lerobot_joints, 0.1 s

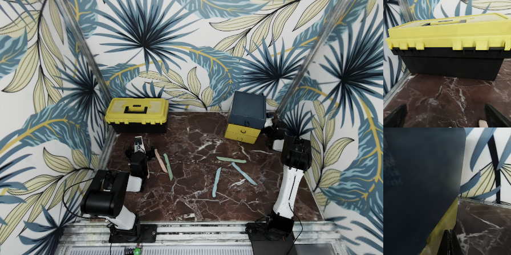R joints -17 142 84 44 -30 -7, 617 -399 55, 94 25 -22, 26 -97 1, 2. L joints -6 91 19 60 -20 2, 392 317 123, 95 23 -20, 21 -97 -11, 93. Camera -105 59 902, 62 -2 -78, -1 -100 1
{"right_j1.pos": -17.0, "right_j2.pos": 142.1, "right_j3.pos": 83.9, "right_j4.pos": 43.9, "right_j5.pos": -30.1, "right_j6.pos": -7.4, "right_grip.pos": 2, "left_j1.pos": -6.1, "left_j2.pos": 91.1, "left_j3.pos": 19.4, "left_j4.pos": 60.2, "left_j5.pos": -20.5, "left_j6.pos": 2.3, "left_grip.pos": 100}

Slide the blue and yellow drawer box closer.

{"right_j1.pos": -13.4, "right_j2.pos": 142.2, "right_j3.pos": 84.0, "right_j4.pos": 42.7, "right_j5.pos": -35.0, "right_j6.pos": -8.6, "right_grip.pos": 3, "left_j1.pos": -6.1, "left_j2.pos": 91.1, "left_j3.pos": 19.4, "left_j4.pos": 60.2, "left_j5.pos": -20.5, "left_j6.pos": 2.3, "left_grip.pos": 100}
